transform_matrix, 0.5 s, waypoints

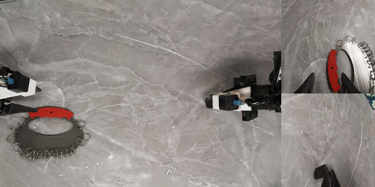R 316 -217 64, 35 71 -62, 92 -13 37, 3. L 395 218 86, -17 -71 -69, -97 26 -2, 48. Camera 145 8 754, 30 -6 -95, -21 -98 0
right matrix: -0.184 0.920 0.347 0.316 0.697 -0.127 0.706 -0.217 0.693 0.372 -0.618 0.064; gripper: 0.003
left matrix: -0.191 -0.966 -0.171 0.395 -0.660 0.256 -0.707 0.218 0.727 -0.022 -0.687 0.086; gripper: 0.048

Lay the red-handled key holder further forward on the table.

right matrix: -0.457 0.728 0.512 0.358 0.675 -0.092 0.732 -0.214 0.580 0.680 -0.449 0.083; gripper: 0.000
left matrix: -0.179 -0.961 -0.209 0.384 -0.676 0.275 -0.684 0.216 0.715 0.019 -0.699 0.069
